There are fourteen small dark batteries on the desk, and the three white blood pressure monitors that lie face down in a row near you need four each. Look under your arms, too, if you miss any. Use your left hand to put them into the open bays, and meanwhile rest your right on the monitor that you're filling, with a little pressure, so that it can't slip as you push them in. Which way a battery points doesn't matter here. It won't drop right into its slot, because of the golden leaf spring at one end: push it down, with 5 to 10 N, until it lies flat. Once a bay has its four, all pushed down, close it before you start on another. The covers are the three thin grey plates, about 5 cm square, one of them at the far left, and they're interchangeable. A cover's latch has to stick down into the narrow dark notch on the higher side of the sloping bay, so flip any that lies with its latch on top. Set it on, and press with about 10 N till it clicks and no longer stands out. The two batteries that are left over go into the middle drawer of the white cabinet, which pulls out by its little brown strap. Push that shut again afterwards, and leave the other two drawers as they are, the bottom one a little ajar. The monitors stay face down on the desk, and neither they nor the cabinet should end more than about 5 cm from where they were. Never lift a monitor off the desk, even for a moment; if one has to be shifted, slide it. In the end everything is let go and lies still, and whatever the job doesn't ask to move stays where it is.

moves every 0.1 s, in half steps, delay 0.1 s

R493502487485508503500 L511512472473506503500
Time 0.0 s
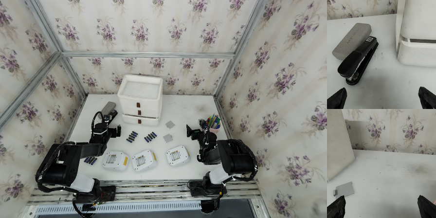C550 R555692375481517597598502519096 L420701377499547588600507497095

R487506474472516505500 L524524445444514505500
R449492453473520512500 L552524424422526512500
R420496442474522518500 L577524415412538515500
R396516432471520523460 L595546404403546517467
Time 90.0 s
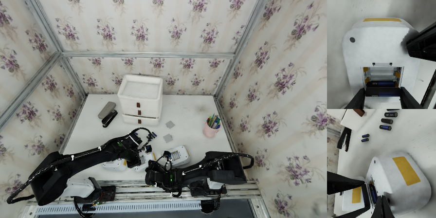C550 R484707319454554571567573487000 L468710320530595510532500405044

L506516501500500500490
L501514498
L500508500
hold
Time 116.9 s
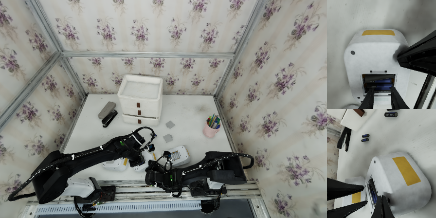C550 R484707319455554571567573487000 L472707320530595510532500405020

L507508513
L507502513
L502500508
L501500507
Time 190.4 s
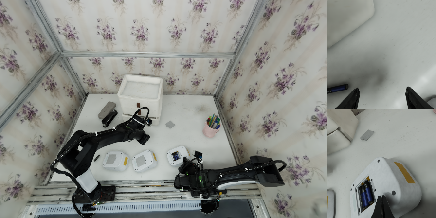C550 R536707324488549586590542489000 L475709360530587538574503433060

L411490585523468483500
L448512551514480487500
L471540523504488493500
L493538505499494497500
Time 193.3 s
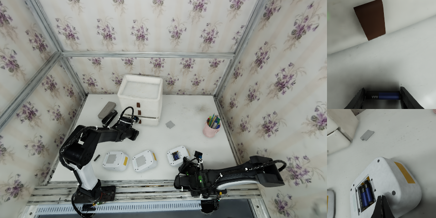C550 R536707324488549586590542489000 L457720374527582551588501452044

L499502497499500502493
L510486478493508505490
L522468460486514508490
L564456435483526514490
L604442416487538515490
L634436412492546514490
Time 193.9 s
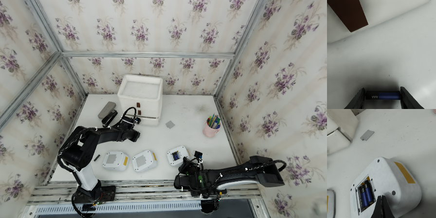C550 R536707324488549586590542489000 L459720369526586545586501449044

L636438413495546513490
L629442417495544513490
L628448416492542514490
L627454413491542516490
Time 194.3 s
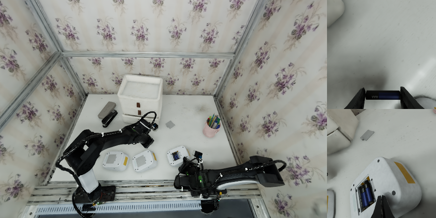C550 R536707324488549586590542489000 L486711352532590531566502425044

L624468409488542518490
L621474407488542518490
L622472410488542516490
L613478426493538512490
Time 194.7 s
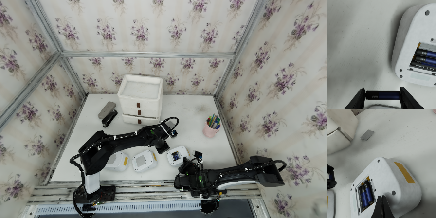C550 R536707324488549586590542489000 L509706339532593518546502411044

L606486438495534509490
L570506461496526507490
L542520482497518505490
L514514496498510503490
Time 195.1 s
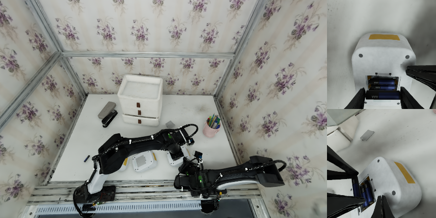C550 R536707324488549586590542489000 L527706329532594511530501405044

L508500498500506500490
L512484500502506497490
L512480502502506497490
L512480502502504497490
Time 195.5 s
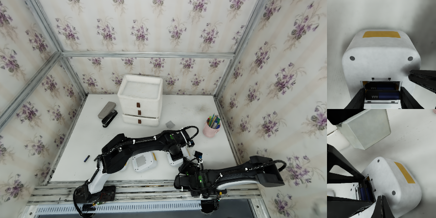C550 R536707324488549586590542489000 L527710329529595509529501404044

L513480501502504497490
L512492500
L510506499
L505514498
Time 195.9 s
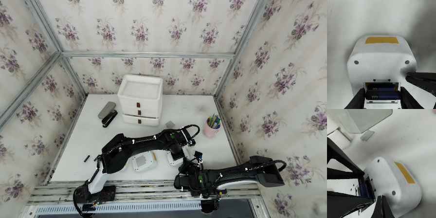C550 R536707324488549586590542489000 L528708329531595510527501404044

L505518498
L506512497
L506508497
L505506498
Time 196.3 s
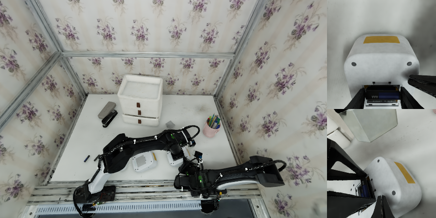C550 R536707324488549586590542489000 L528709329530595510527501404044

L505506498
L505506498
L506506497
L503506499
L501506498
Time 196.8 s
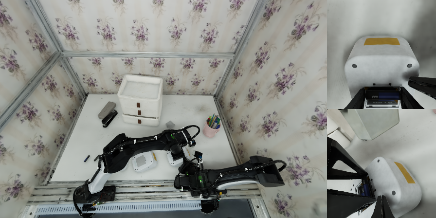C550 R536707324488549586590542489000 L529709330531595510527501404044

hold
L498504499
L497504498
L497504498
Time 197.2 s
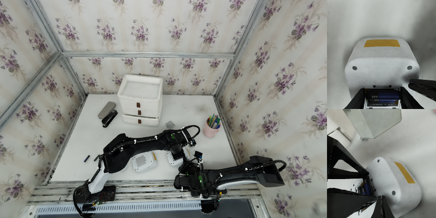C550 R536707324488549586590542489000 L529709330531594510527501404044

L497504498
hold
hold
hold
L498500499500500500514
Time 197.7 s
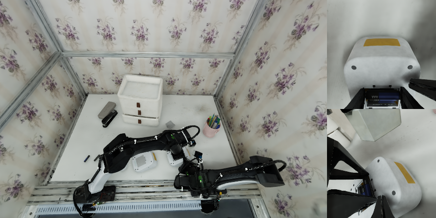C550 R536707324488549586590542489000 L529710330531595510527501404044

L498500499500500500507
hold
hold
hold
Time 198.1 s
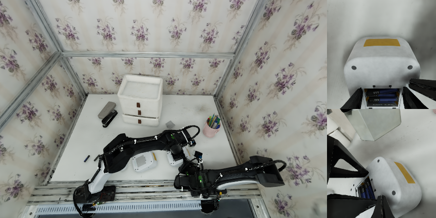C550 R536707324488549586590542489000 L529710330531595510527501404051

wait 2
L480474495
L464448491
L466450490
L482446495
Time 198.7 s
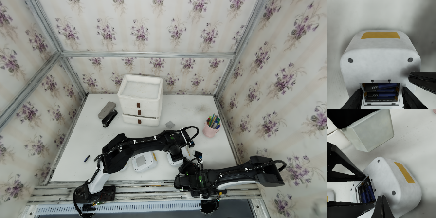C550 R536707324488549586590542489000 L527710329529595509527501404051

L501454503502500492469
L506470506502500492469
L509488508502500492483
L510502510503500495500
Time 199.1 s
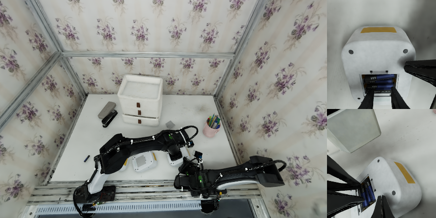C550 R536707324488549586590542489000 L525708328529595508527501404021

L512500511
L512494511
L509494509
L507494508
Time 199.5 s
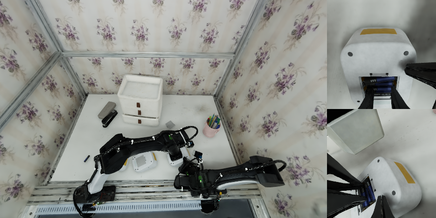C550 R536707324488549586590542489000 L526709328530595509526501404021

L507494508
L505496507
L509502509
L512506511
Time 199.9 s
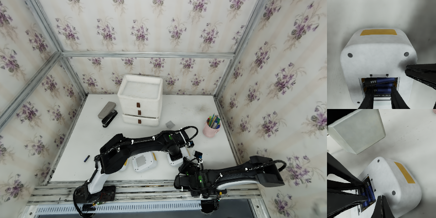C550 R536707324488549586590542489000 L526709328530595509526501403021

L509516508
L506522506500498500500
L504532505499498502500
L502542501497500505500
L501542503
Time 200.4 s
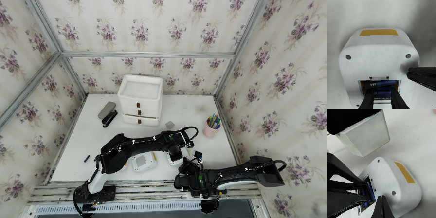C550 R536707324488549586590542489000 L526711328530595509526501403020

L501538503
L499532502
L499532502
L499532502
L500532500
L500532500
L499532502
R496478500505500503500 L506496501498500499500
R494452499510502506500 L512462500499500493500
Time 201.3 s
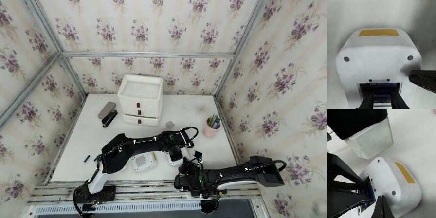C550 R536707324488549586590541489000 L526712328530595509526501403020

R493442484499500497500 L510436503487494474500
R486434472488498498500 L506414506475486459500
R477452480470494481536 L477392517460474436540
R479478493457492462536 L456374526451464420540
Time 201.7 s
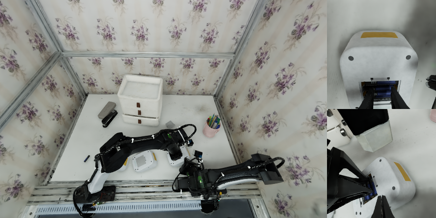C550 R536701321490554583594533490006 L526709329537593502529491405029

R483498509449484444524 L443372528446458412533
R474504513445472435500 L448374531445458410512
R458496522438452442500 L451378525446460408507
R444488530435436452500 L450380524449462407500
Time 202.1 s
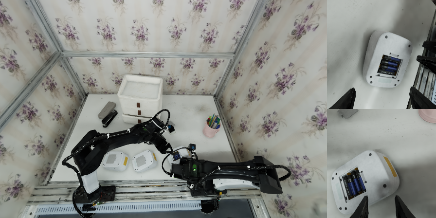C550 R539702322512576564599496485035 L511697336567574495544455422071

R435476546434422470500 L445374524452462406500
R429470557434412479500 L440366529457464405500
R428464579442400493500 L432362526459462406500
R427458594447392505500 L425362524458462408500
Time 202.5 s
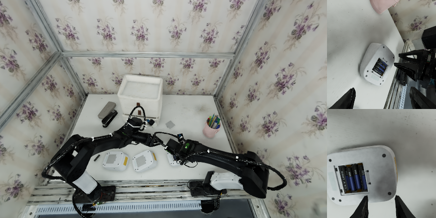C550 R535702327518593532595475518035 L498689341591542502538420453071

R434452617461384517500 L427378519457464417500
R439446633472378526500 L434392516458468424500
R452448647486374533500 L456442505456476443500
R463448656496372537500 L474494497453484462500
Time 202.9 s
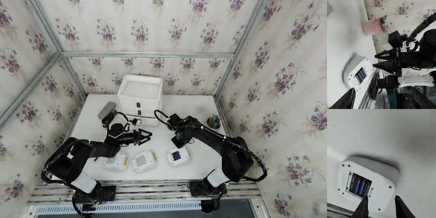C550 R530698341506599510581489558035 L487681345598514517517404480071

R474456662506370538500 L491500492467494477500
R479462665514370536500 L495484497485496485500
R484478659521370532500 L497466501500496488500
R487490653523370529500 L499470502505496491500
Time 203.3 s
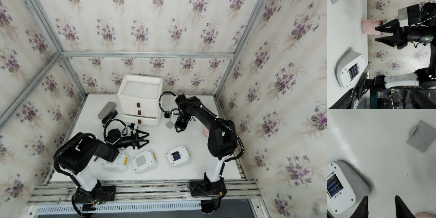C550 R529693368485599498533507594035 L484683344598506520505400504071

R481514636524370523500 L497476501506496494500
R474532623523372515500 L497478501506498494500
R461548590522382510500 L498482499505498496500
R449556570519394506500 L498486499
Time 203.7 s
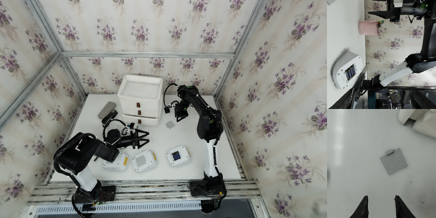C550 R527698389478597492475502597035 L484682345598504521503400503071

R449558522507424508500 L498490499
R453556490495450509500 L500494500
R470532483493472508500
R484514500501486507500
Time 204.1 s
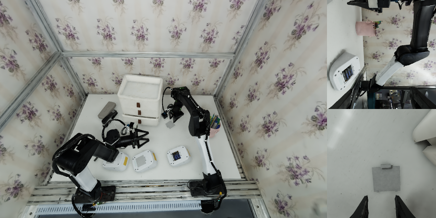C550 R521707392479596483443502582035 L483680345598502522502400502071

R490506513508494507500
R493500521510496506500
R492500523511498504500
R491494529515498506500
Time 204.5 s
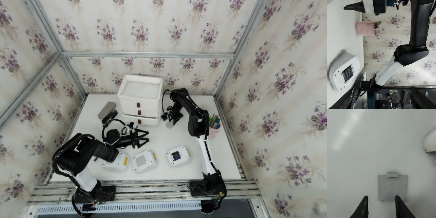C550 R520710388479595476439507579035 L483680345597502522502400502071

R492494527513498505500
R494494524511498504500
R495494518510500503500
R498500508
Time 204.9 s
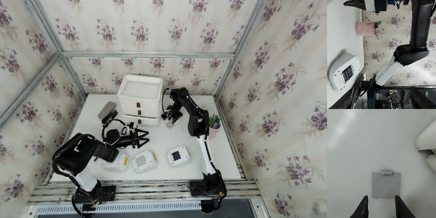C550 R519709391478596481438501579035 L483680345597502522502400502071

hold
R502500497
R503498495
R503496495
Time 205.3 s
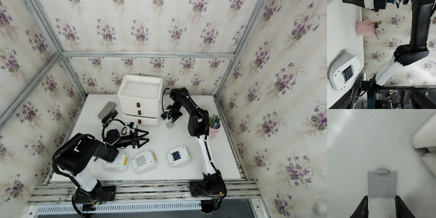C550 R519710392477596483438499579035 L483680345597502522502400502071

R503496495
R501494498
R500492500
R500492500
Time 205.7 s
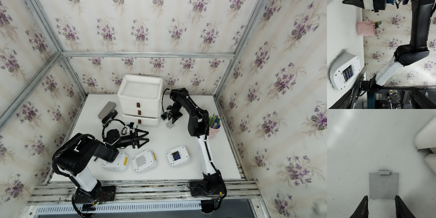C550 R519711392477596482438500579035 L483680345597502522502400502071

R502492501
R500492500
R500492500
R500494500
R500496500
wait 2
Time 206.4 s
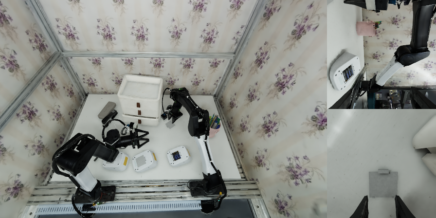C550 R519709392477596483438500579035 L483680345597502522502400502071

hold
R481520496502500501500
R463540493506500501500
R457548483502500501500
R453542481502500501500
R466522495
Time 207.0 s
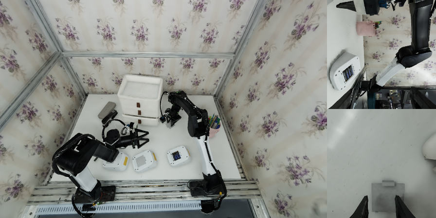C550 R516715388479596480438503579035 L483680345597502522502400502071

R480508503506502501500
R490498510508502502500
R492494509506502501500
R493496508
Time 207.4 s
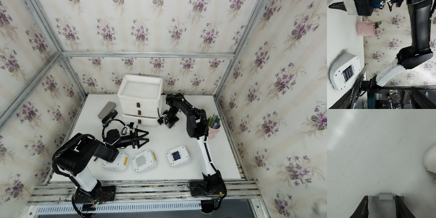C550 R513717387478596481439502579035 L483680345597502522502400502071

R494500506
R493510508
R492518509503498502500
R495524504
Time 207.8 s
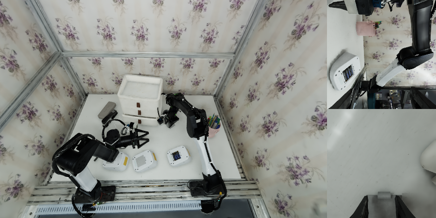C550 R513717387478596482439501579035 L483680345597502522502400502071

R498530499
R501526494
R499516497
R497508501
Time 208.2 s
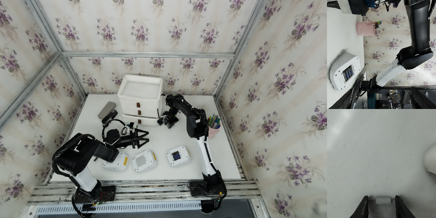C550 R513720388478596483439500579035 L483680345597502522502400502071

R498506499
R499506497
R499506497
R499506497
R499506497
R500506496
R499506497
R499506497
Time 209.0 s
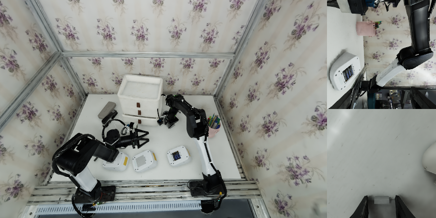C550 R513720388477596483439499579035 L483680345597502522502400502071

R499504497
R499504497
R499504497
R501504498
R501504498
R501504498
R501504498
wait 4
R501504498498502499476
R501504498498502499476
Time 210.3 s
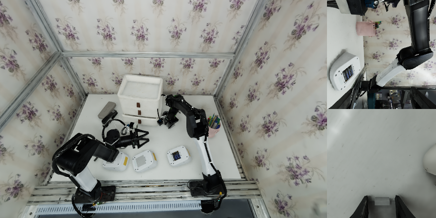C550 R512720388477596483439500579030 L483680345597502522502400502071

R502504501498502499486
R501504503499502497494
R501504503501500498494
R501504503501500498494
R504480500500502500504
R506458497502502501500
R503428502506508510500
R501400507513512519500
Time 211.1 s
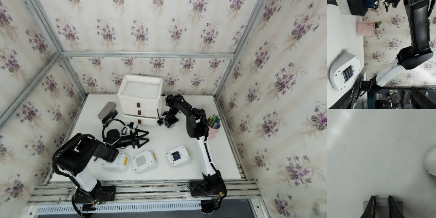C550 R512720387477596482439500579018 L483680345597502522502400502071

R492386507520528534500
R485382506526544547500
R484402500523556554500
R477418508521562557500
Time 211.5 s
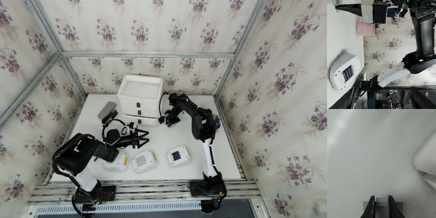C550 R512710383464593489449491586017 L483680345597502522502400502071

R469434510513562558500
R466438511508562559500
R466436511503562559500
R469430510500562562500
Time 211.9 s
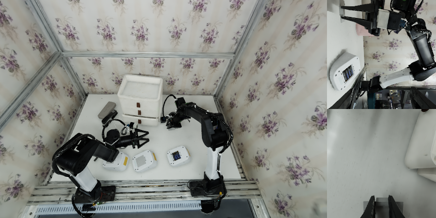C550 R511706377445583503480484597017 L483680345597502522502400502071

R471424511494560563500
R473422512490556563500
R472420514484552565500
R473418512480548564500
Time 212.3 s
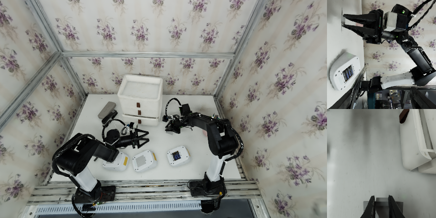C550 R509704373431571513509491599017 L483680345597502522502400502071

R475416509475544566500
R475412507473542565500
R475408507468536565500
R476406505465530563500
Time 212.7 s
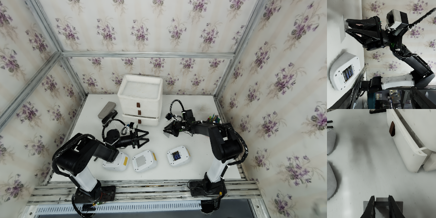C550 R506702369419556519533516593017 L483680345597502522502400502071

R476404505462526564500
R478404499459522562500
R480406495456516558500
R481402494454512557500
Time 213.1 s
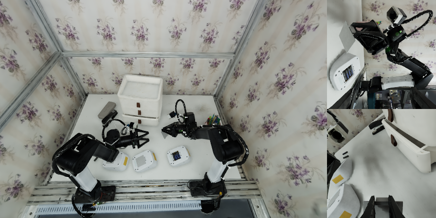C550 R503696367410538520539553576017 L483680345597502522502400502071

R482404492454508554500
R484410488450506552500
R483416486448500549500
R482424483445496545500
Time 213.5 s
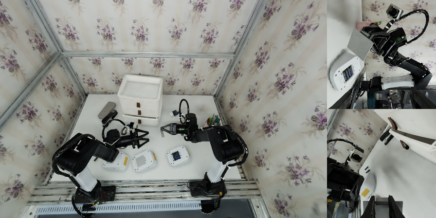C550 R501689364404522518528581552017 L483680345597502522502400502071

R480432482444492539500
R483436481441490536500
R478442483445492533500
R472448484447494530500
